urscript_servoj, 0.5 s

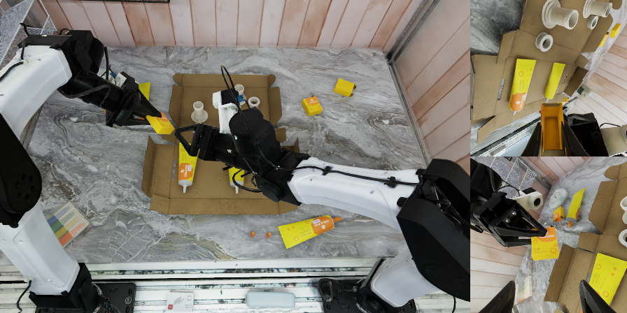R joints 48 99 54 26 -9 51, 321 84 168, 51 79 -33, 34 -54 -77, 65. L joints -2 113 95 -71 46 -26, 378 174 151, -1 -72 -70, 41 -64 65, 20. Camera -5 8 702, 45 -3 -89, -2 -100 3
servoj([0.8306, 1.7299, 0.9401, 0.4593, -0.1568, 0.8855]) # right
rq_move(76) # right
servoj([-0.0282, 1.9808, 1.6665, -1.2377, 0.7981, -0.4463]) # left
rq_move(200) # left

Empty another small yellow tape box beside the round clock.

servoj([0.7867, 1.6515, 0.8810, 0.3340, -0.2546, 0.8161]) # right
rq_move(48) # right
servoj([0.0737, 1.8226, 1.4848, -0.9136, 0.5083, -0.3640]) # left
rq_move(204) # left
